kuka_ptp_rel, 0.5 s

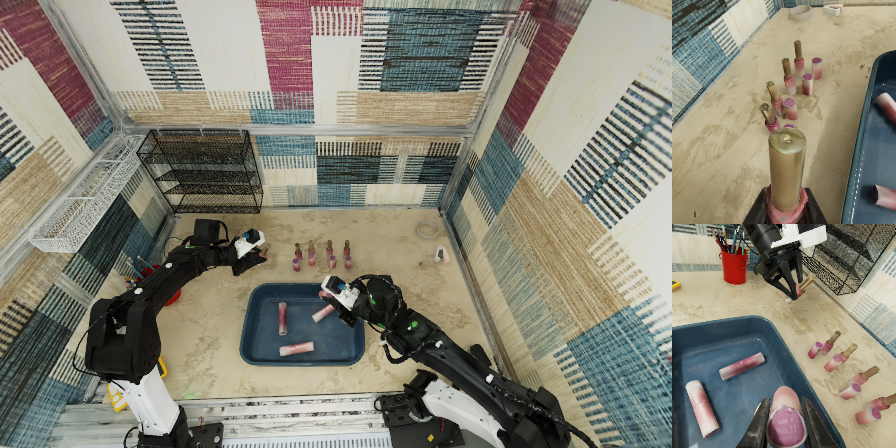R joints 34 50 33 -6 -14 -20, 248 -95 215, 61 69 -38, 79 -58 22, 24. L joints -12 107 81 -25 43 53, 435 95 158, 30 -77 -57, -95 -25 -16, 24. Camera -116 -48 911, 65 -10 -75, -14 -99 2

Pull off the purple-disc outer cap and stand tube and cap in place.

R: PTP_REL {A1 0.74, A2 5.83, A3 5.87, A4 -6.54, A5 8.85, A6 8.32}
R: GRIP(0.0)
L: PTP_REL {A1 1.47, A2 20.42, A3 19.81, A4 -1.52, A5 14.81, A6 0.04}
L: GRIP(0.0)
